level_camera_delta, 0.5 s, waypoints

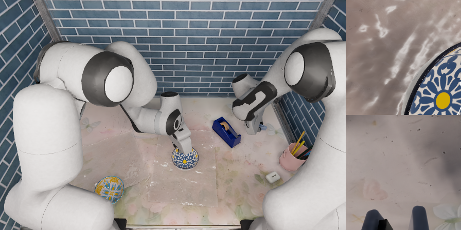R 423 773 598, 50 82 -27, 49 0 87, 30. L 25 809 499, 13 95 -27, 48 -30 -83, 35. Camera 863, 0 76 66, 100 0 0

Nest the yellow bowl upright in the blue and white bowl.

R490520573498477501493 L448462489494513510505
